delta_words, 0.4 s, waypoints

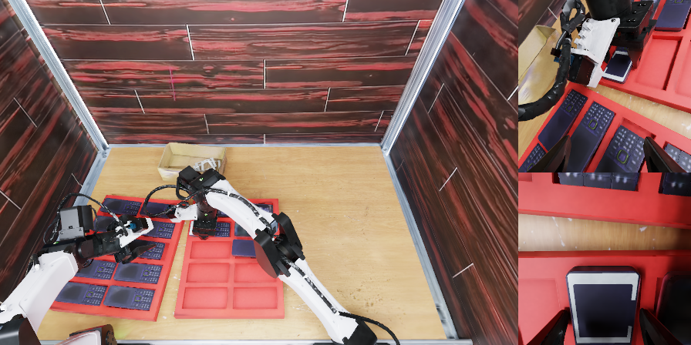R -180 839 461, -20 98 0, 0 0 100, 64. L -324 753 392, 59 61 52, 41 34 -85, 65. Camera 879, -1 77 63, 100 1 0

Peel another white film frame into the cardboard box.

R left 2 up 33 away 1 tipaway 2 tipleft 3 open 5 L near 1 tipaway 0 close 1
